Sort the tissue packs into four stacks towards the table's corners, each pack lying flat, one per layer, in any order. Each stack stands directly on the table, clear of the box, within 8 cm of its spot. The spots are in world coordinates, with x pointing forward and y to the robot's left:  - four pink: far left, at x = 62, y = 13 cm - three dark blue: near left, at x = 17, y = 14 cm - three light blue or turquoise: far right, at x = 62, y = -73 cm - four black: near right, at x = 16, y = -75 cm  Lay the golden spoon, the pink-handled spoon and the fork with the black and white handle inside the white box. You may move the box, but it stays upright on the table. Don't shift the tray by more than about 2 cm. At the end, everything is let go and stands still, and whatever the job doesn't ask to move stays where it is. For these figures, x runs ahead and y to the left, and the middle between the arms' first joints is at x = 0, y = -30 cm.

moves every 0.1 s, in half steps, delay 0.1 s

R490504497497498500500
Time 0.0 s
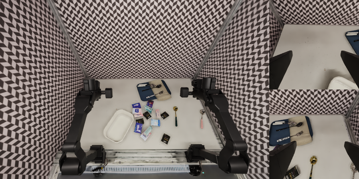C551 R590650367503564577600500497087 L440648365498566575600502501086

R462512488487490501500
R426520472476480500500
R400526454467472499500
R387528435462466495500
R391526418458462490500
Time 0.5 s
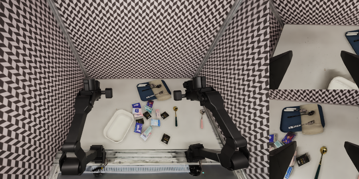C551 R574654360492577564599500512087 L440648365498566575600502501086

R405522409460464487500
R426516414466468486500
R449510427473476486500
R472504453483484490500
R489500480493494495500
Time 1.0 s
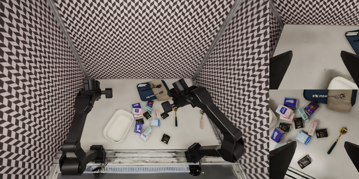C551 R554658339488593535592498539087 L440648365498566575600502501086

hold
hold
hold
hold
L513502499497504500500
L547510492488514499500
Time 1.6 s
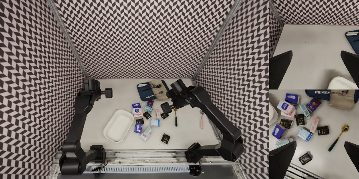C551 R554658338488593534592497540087 L440648365498566575600502501086

L594516478477530501500
L628522461468540504500
L643524440463548508500
L643522420460550511500
L630518406462550515500
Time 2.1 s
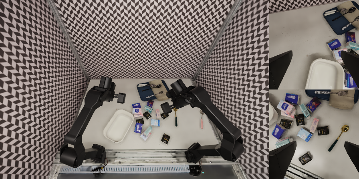C551 R554658338488593534592497540087 L467653355516583554595502470086

L604514405467544516500
L574510420475536514500
L541504448486522510500
L515500479495508504500
L503498495
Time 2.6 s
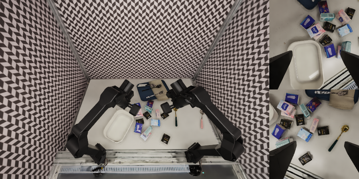C551 R554658338488593534592497540087 L487655337518594529582502442086

hold
hold
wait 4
L504508501500506503500
L517530500504518508500
L535558495506536516500
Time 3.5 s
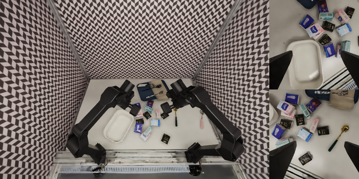C551 R554658338488593534592497540087 L488656337518594529580503440086

L547584489509554526500
L551604480511566530500
L551618470511574533500
L543624460513576534500
L535620451513576534500
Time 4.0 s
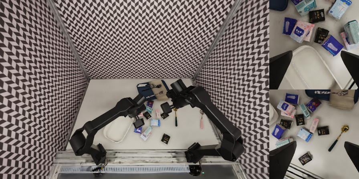C551 R554658338488593534592497540087 L499680332512595528537522410086

L521612449512570531500
L509594453510562527500
L503570461508548520500
L500542476506530512500
L500516490504512505500
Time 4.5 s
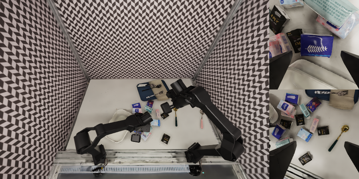C551 R554658338488593534592497540087 L503703321507595531480532407086

L498504499
hold
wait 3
L501502506498504489500
L500504510495506479500
L500508510496506485500
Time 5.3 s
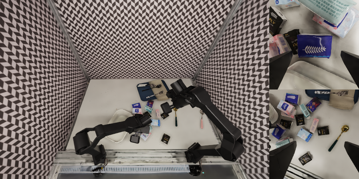C551 R554658338488593534592497540087 L502704321511594532478533408086

L501512508
L503518510
L504522508
L505522506
L505522506
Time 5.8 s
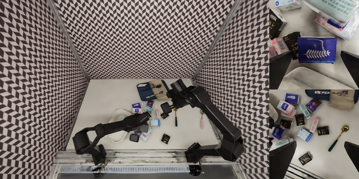C551 R554658338488593534592497540087 L503708323516594530478533408086

L504522505
L504520505
L504516505
L502512504
L500506503502500501476
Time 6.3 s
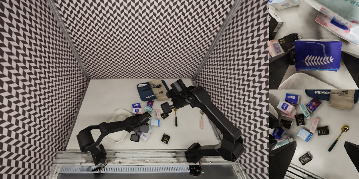C551 R554658338488593534592497540087 L504713325516594530478533408086

L500502500502500501476
L500500500500500500488
hold
hold
hold
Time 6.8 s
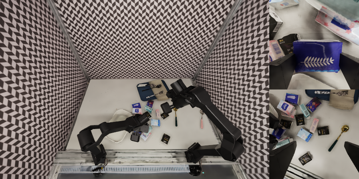C551 R554658338488593534592497540087 L504713325515594531478534408064

hold
L500488500
L500476500
L500470500
L500470500
L500470500
L500470500
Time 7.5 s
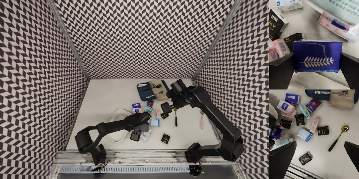C551 R554658338488593534592497540087 L504708325515594531478533408064

L500470500
L500470500
L500468500
L500470500
L500470500
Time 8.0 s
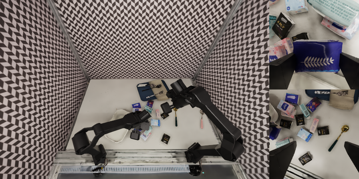C551 R554658338488593534592497540087 L504700325515594531478533408064

L500470500
L500468500
L500468500
L500468500
L500474500
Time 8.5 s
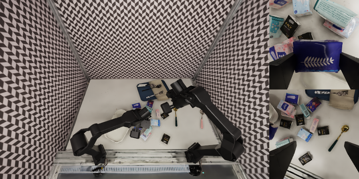C551 R554658338488593534592497540087 L504693325515594531478533408064

L500486500
L500496500
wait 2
L498498503
L486500512500496500500
L470502525498492503500
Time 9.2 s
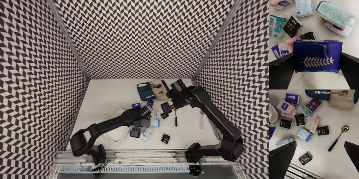C551 R554658338488593534592497540087 L504690326515594531478534408064

L452504537497488505500
L439504545495486507500
L424506549494484508500
L408506550493482507500
L397506549491478506500
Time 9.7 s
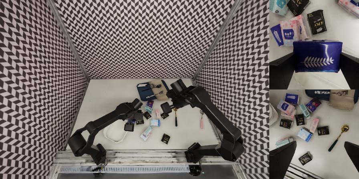C551 R554658338488593534592497540087 L489691336507596529488529405064

L387506542490476507500
L378504534488476506500
L371504524488474504500
L369504512487472501500
L368506500487472501500
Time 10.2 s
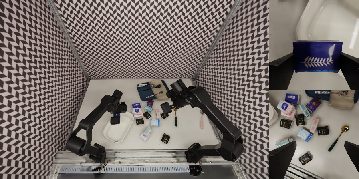C551 R554658338488593534592497540087 L459692345498598520508520402064

L373504489488472499500
L378504475488474496500
L385502465489474495500
L395502458490474493500
L408500454493474493500
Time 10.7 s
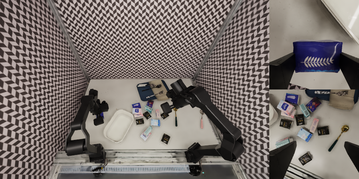C551 R554658338488593534592497540087 L429693340497599510532510406064

L420502451493476493500
L431500451495480494500
L445500453495482494500
L454500458497484493500
L467500464499486494500
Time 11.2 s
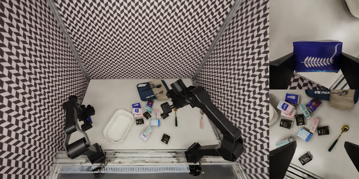C551 R554658338488593534592497540087 L411692329502600505550503413064

L478500472498490496500
L489500485
L495500494
hold
hold
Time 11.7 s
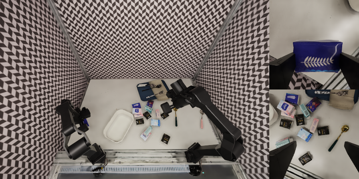C551 R554658338488593534592497540087 L406692324504600505555502416064

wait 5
L500512500
L500524500
L500518500
L500518500
L500524500
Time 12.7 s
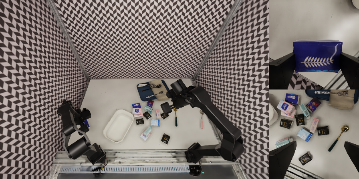C551 R554658338488593534592497540087 L406696324504600505555502416064

L500530500
L499530502
L500520500
L499518502
L499524502
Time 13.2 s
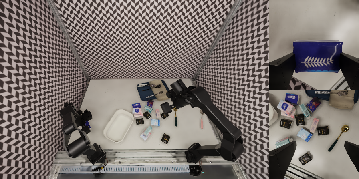C551 R554658338488593534592497540087 L406702324504600505555502416064

L500520500
L500520500
L498524499
L500518500
L500518500
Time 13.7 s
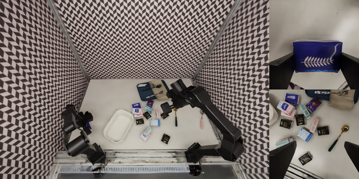C551 R554658338488593534592497540087 L406707324504600505555502416064

L500524500
L500520500
L500520500
L499524502
L500518500
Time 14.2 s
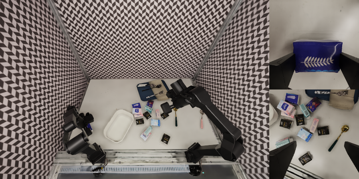C551 R554658338488593534592497540087 L406712324504600505555502416064

L500514500
L500514500
L500514500
L500510500
L500506500500500497522
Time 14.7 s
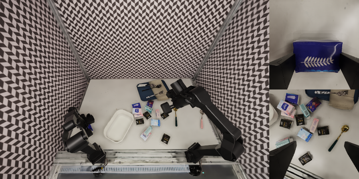C551 R554658338488593534592497540087 L406715324504600505555502416064

L500502500501500498522
L500500500500500500512
hold
hold
hold
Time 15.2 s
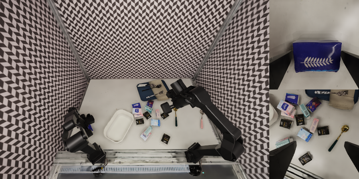C551 R554658338488593534592497540087 L406716324505600505554501416086

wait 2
L500490500
L500478500
L500470500
L500470500
L500470500
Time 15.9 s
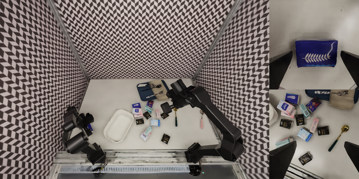C551 R554658338488593534592497540087 L406712324505600505554501416086

L500470500
L500470500
L500474500
L500486500
L500496500
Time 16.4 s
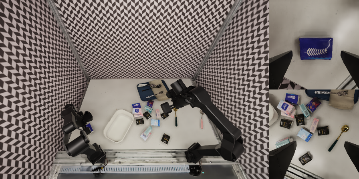C551 R554658338488593534592497540087 L406705324505600505554501416086

hold
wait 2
L501498506500504500500
L504494522500514503500
L510490544500526503500
L521486567499542504500
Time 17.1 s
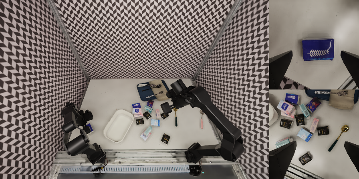C551 R554658338488593534592497540087 L407704327504600505549502413086

L535482586501554506500
L553480601503564507500
L573482611501572508500
L597486615501578508500
L620490614501582508500
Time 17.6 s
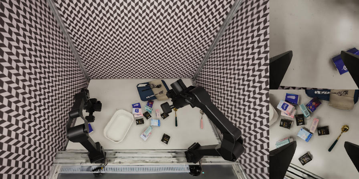C551 R554658338488593534592497540087 L420700351501600505499505400086

L641494605501584508500
L663498591504586508500
L676502570504584508500
L683506549504580508500
L678510528503576507500
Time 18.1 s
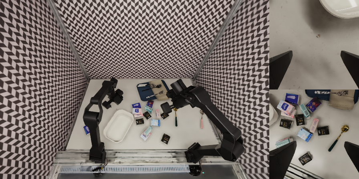C551 R554658338488593534592497540087 L459700374499600508432505427086

L668512509503568507500
L648512495504558505500
L624512487504548505500
L591510486502536504500
L552506488500522503500
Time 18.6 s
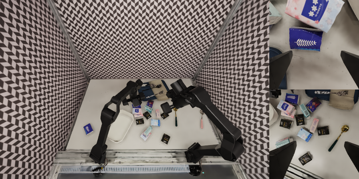C551 R554658338488593534592497540087 L497703374500599511404503471086

L519504494502508501500
hold
hold
hold
hold
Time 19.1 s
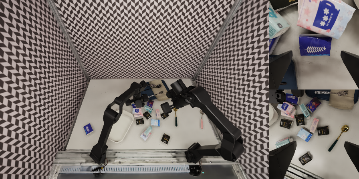C551 R554658338488593534592497540087 L501704373499599511403502477086

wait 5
L500512503
L502524504499502502500
L499530504
L500530503
L499530504
L500530503
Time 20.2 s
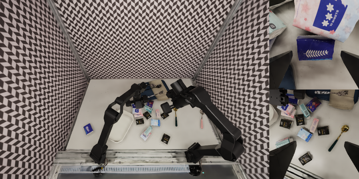C551 R554658338488593534592497540087 L501709374499599511402501478086

L499526502
L499522502
L500516503
L500512503
L500508500500502500476
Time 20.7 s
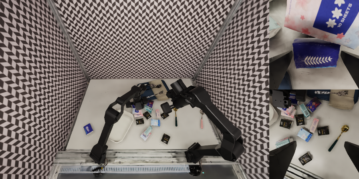C551 R554658338488593534592497540087 L501715374499599511402501478086

L500504500500502500476
L500500500500502500488
hold
hold
hold
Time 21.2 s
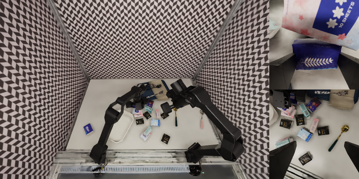C551 R554658338488593534592497540087 L501715375499599511402501479062

hold
L500488500
L500476500
L500470500
L500470500
L500470500
L500470500
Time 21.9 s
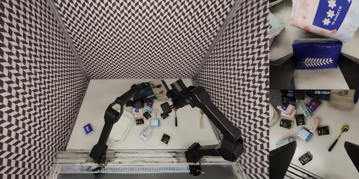C551 R554658338488593534592497540087 L501710374499599511402501479062

L500470500
L498470499
L500468500
L500468500
L499468502
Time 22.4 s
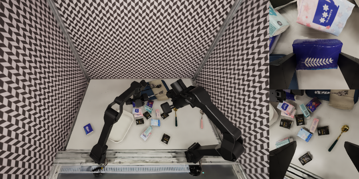C551 R554658338488593534592497540087 L501702374499599511402501479062

L500476500
L500488500
hold
hold
hold
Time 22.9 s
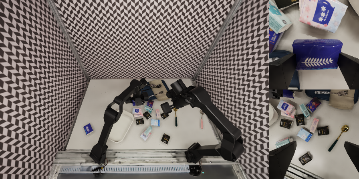C551 R554658338488593534592497540087 L501698375499599511402501479062

L490500503500496500500
L465498507498484499500
L425494513498468499500
L385490514500452500500
L356492506500440500500
L334492493500430500500
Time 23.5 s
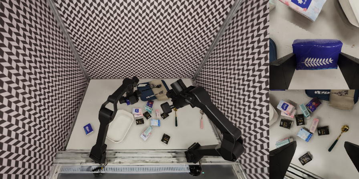C551 R554658338488593534592497540087 L483697377497599510410501456062

L319494475500422500500
L314498451500416500500
L316502428501410498500
L328508407501408498500
L348514390500410500500
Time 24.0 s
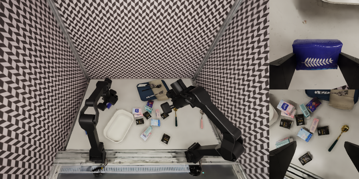C551 R554658338488593534592497540087 L438696366491599505462501408062

L371520377498412499500
L397522376500418500500
L421524380500424500500
L444526392500434500500
L462522409500446500500
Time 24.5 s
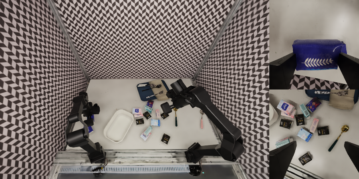C551 R554658338488593534592497540087 L410701336490599497532501405062

L479518433499460502500
L489510460499476502500
L497504483500492500500
hold
hold
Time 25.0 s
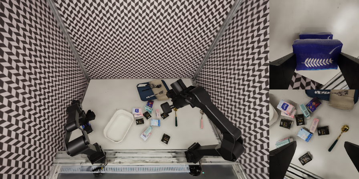C551 R554658338488593534592497540087 L406704324490599494554500416062

hold
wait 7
L500512500
L502524501
L500524500
L499518502
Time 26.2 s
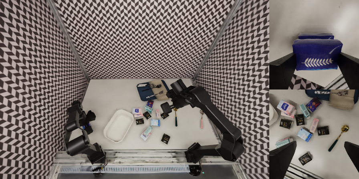C551 R554658338488593534592497540087 L406706324490599494554501416062

L500514500
L500510500
L500506500500500500523
L500502500500500500523
L501500498500500500513
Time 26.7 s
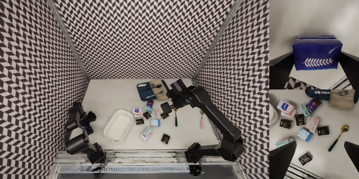C551 R554658338488593534592497540087 L406709324490599494554501416080

hold
hold
hold
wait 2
L500488500
L500476500
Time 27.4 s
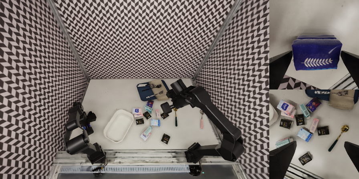C551 R554658338488593534592497540087 L406709324490599495554501416086

L499470502
L499470502
L499470502502500501493
L499470502502500501493
L500470500
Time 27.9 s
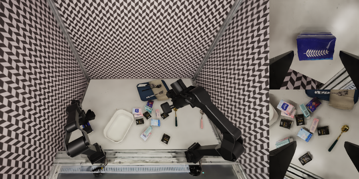C551 R554658338488593534592497540087 L406702324490599495554501416079

L500474500
L500484500
L500496500
hold
hold
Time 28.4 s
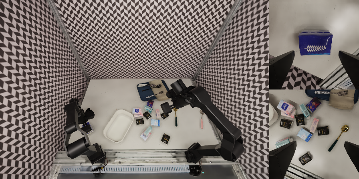C551 R554658338488593534592497540087 L406698324490599495554501416079

R490508500496496499500
R464528499486490495500
R431556493475482487500
R403582478464474482500
R390598461459470476500
R389610446459468471500
